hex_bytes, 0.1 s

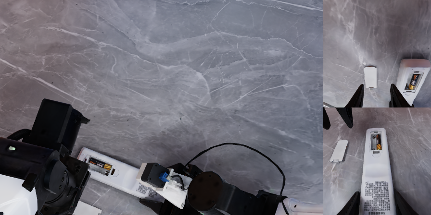R -17 752 97, -76 59 28, 37 4 93, 48. L -161 712 81, 1 100 -2, 37 1 93, 41. Camera 768, 0 95 32, 100 0 0

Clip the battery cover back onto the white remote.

800800800800800800F487E17CB8137F18028058C2
